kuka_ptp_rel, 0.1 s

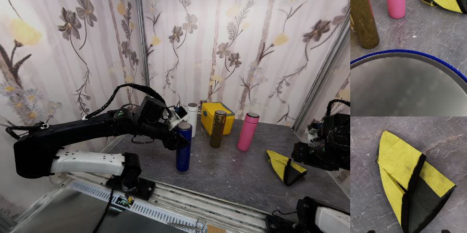R joints -8 36 35 -47 1 0, 211 -334 155, 65 -10 -75, -15 -99 0, 50. L joints -52 27 32 -36 1 -1, 138 117 200, 51 -69 -51, -80 -59 0, 63. Camera -283 25 536, 84 25 -48, 29 -96 0

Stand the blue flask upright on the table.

R: GRIP(50.4)
L: PTP_REL {A1 0.00, A2 0.31, A3 0.28, A4 -0.76, A5 0.07, A6 -0.31}
L: GRIP(22.6)
